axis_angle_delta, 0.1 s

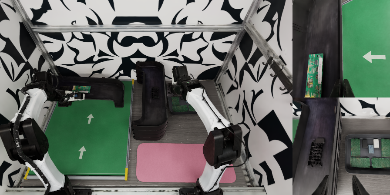R 471 -192 227, 61 9 -78, 6 -100 -6, 36. L 447 322 186, 44 -47 -77, -86 3 -51, 4. Camera -104 -43 911, 61 -1 -79, -1 -100 1

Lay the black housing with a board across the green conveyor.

right position: 1.6 1.7 -0.3; rotation: -0.45 0.16 -0.88 4.1; gripper: 3.6
left position: 3.2 -1.9 -2.3; rotation: -0.92 0.22 -0.33 7.9; gripper: 0.0
